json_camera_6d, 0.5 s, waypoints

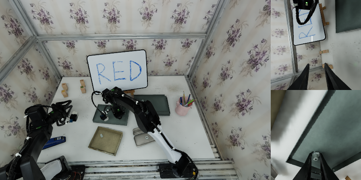R -113 184 944, 3 66 75, -47 -65 60, 18. L -387 84 811, 39 -49 78, -9 82 56, 34. Camera 863, 0 -65 -76
{"right": {"position": [-0.113, 0.184, 0.944], "rotation": [-0.884, 0.368, -0.290, -0.467, -0.652, 0.597], "gripper": 0.018}, "left": {"position": [-0.387, 0.084, 0.811], "rotation": [0.918, 0.291, -0.271, -0.094, 0.822, 0.562], "gripper": 0.034}}

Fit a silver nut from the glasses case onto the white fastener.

{"right": {"position": [-0.110, 0.193, 0.951], "rotation": [-0.676, 0.581, -0.453, -0.731, -0.454, 0.510], "gripper": 0.006}, "left": {"position": [-0.387, 0.084, 0.811], "rotation": [0.918, 0.290, -0.271, -0.094, 0.823, 0.561], "gripper": 0.034}}
